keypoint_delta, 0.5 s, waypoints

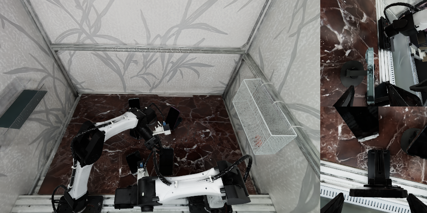R -47 746 158, -10 93 35, 97 2 22, 94. L 21 749 337, 65 55 -53, -1 -69 -73, 49. Camera 886, 2 77 64, 100 -2 0

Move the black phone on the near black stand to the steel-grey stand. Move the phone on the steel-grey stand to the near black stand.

R500516507498501498507499500 L510503496502505506501498500
